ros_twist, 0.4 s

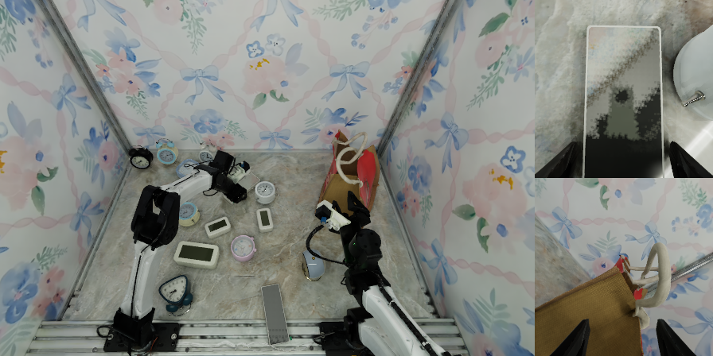R 319 -279 236, 100 1 3, -2 -55 84, 60. L 512 67 15, 34 -35 -87, -70 -72 1, 78. Camera -115 -43 877, 63 -1 -78, -1 -100 1

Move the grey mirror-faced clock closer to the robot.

right_twist: {linear: {x: 0.001, y: 0.000, z: 0.002}, angular: {x: 0.00, y: 0.00, z: 0.00}}
right_gripper: {position: 0.060}
left_twist: {linear: {x: 0.000, y: -0.001, z: 0.000}, angular: {x: 0.00, y: 0.00, z: 0.00}}
left_gripper: {position: 0.078}
